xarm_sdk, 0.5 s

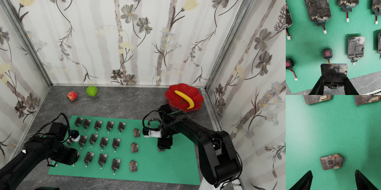R 303 -156 65, 4 17 -99, 100 -7 3, 70. L 192 279 63, 14 -15 -98, -22 -97 12, 33. Camera -99 -41 874, 67 -1 -74, 3 -100 4
right.set_servo_cartesian([302.7, -156.0, 64.8, 178.5, -9.6, 86.2])
right.set_gripper_position(624)
left.set_servo_cartesian([191.8, 278.8, 63.3, 173.0, -9.5, -11.4])
left.set_gripper_position(298)

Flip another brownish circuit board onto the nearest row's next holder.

right.set_servo_cartesian([301.9, -161.6, 41.6, 180.5, -0.8, 95.7])
right.set_gripper_position(618)
left.set_servo_cartesian([190.7, 285.1, 49.3, 178.5, -0.7, -8.5])
left.set_gripper_position(199)
